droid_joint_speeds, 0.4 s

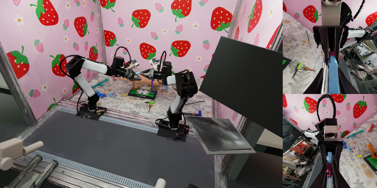R joints 31 68 34 31 -64 40, 188 -23 270, -7 100 -2, 73 4 -68, 12. L joints -39 68 37 15 56 -29, 163 -4 241, -10 -98 -16, -74 -3 68, 35. Camera -871 -350 872, 78 25 -58, 30 -95 0

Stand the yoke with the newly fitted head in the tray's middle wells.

[0.01, 0.00, 0.01, 0.00, 0.01, 0.00, 1.00, 0.22, -0.15, -0.02, -0.22, 0.21, 0.10, 0.63]
